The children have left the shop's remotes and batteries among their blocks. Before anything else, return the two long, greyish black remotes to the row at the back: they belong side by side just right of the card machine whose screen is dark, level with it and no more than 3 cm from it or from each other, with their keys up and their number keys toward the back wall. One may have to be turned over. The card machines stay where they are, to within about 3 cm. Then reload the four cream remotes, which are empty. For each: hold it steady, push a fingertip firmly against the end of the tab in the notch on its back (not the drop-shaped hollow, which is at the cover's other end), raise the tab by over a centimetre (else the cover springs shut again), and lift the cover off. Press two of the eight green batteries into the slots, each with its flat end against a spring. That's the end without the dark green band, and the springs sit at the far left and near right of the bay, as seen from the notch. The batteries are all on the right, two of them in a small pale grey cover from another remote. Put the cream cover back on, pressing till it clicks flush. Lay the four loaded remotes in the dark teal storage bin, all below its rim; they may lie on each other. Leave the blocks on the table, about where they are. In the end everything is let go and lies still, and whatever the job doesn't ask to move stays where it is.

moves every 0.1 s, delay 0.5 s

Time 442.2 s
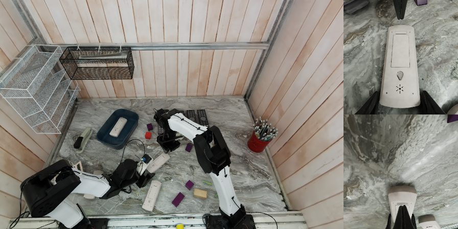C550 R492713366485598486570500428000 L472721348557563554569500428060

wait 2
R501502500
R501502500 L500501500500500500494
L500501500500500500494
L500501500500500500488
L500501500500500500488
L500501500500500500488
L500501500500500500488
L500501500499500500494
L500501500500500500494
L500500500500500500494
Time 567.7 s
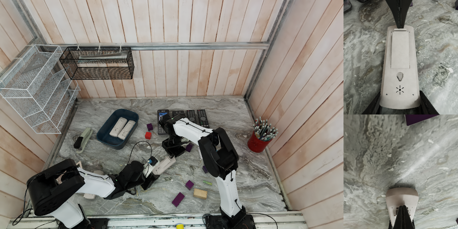C550 R498715360486598486565499424000 L479721345559563550565500424048

R504496505
R504497505
R504498506502501498500
R504499506502501498500
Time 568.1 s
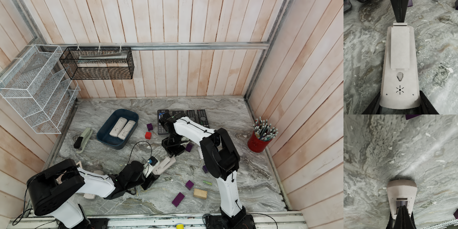C550 R497712360484598485565499424000 L479721345559563550565500424048

R507500510504501497500
R508502510504502497500
R508502509503502497500
R506502508503501498500
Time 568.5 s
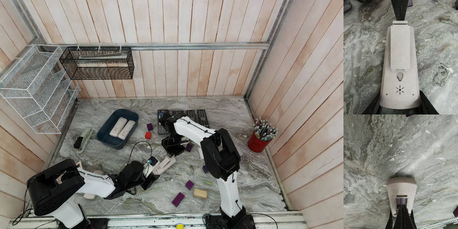C550 R497711359483597485566500425000 L479721345559563550565500424048

R505501506503501498500
R503501505
R501501503
hold
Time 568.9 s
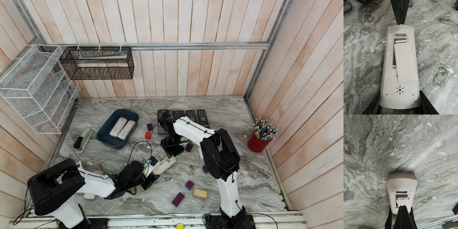C550 R496710358483597484566500425000 L479721345559563550565500424048

hold
hold
hold
hold
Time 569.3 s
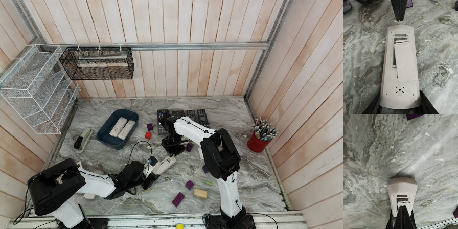C550 R497711360485598487566500425000 L479721345559563550565500424048

R492500491501496502535
R486500486502492502535
R483499483503490503520
R480498482503489503500
R484499485503491503500
R488501489502493502500
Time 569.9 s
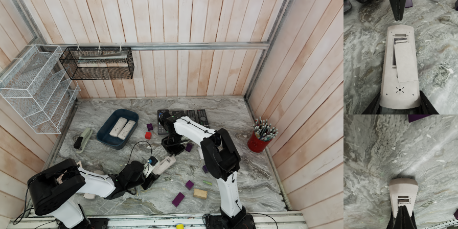C550 R497711360485598488566501425007 L479721345559563550565500424048

R490503491501494502500
R492503492501494501500
R494505493500495500500
R496507493498497499500
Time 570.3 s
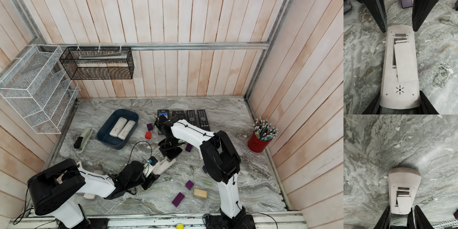C550 R493710356484598489571504430034 L479721345559563550565499424048

R498510494498497498500
R499510494497498498500
R499510494497498498500
R499510494497498498500
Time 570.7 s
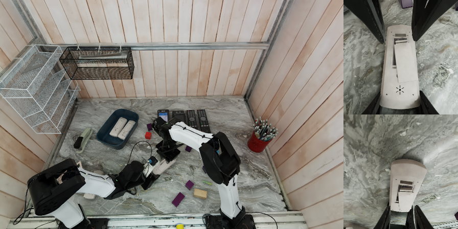C550 R491711354483598490574506433034 L479721345559563550565499424048

R499510495497498498500
R499510495497498498500
R499509495498498498500
R500507496
R500503498
R501502499
R501502499
R501502499
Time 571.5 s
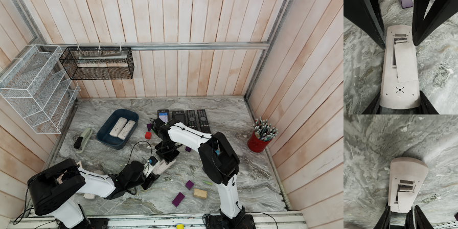C550 R490712353484598489575505435034 L479721345559563550565499424048

hold
hold
hold
hold
R500503500499500500500
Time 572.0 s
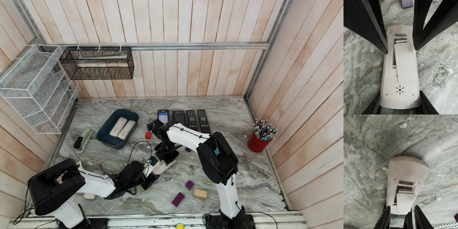C550 R490713352485598488576504435034 L479721345559563550565499424048

R501506499498500499500
R501509498497500498500
R501509498497500498500
R500508498
R500505498498500499500
R500505498
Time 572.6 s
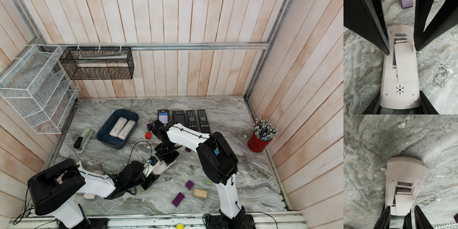C550 R490714352485598487576503435034 L479721345559563550565499424048

R500505498
R500505498
R500505498
R500505498
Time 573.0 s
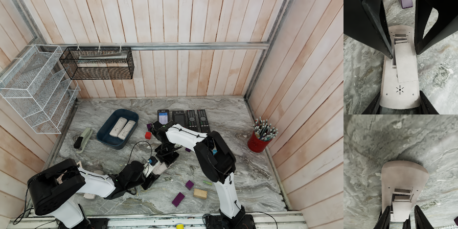C550 R490716352487598485576500435034 L479721345559563550565499424048

R500505498
R500505498
R500505498
R500505498
R500505498
R500504498
R500505498
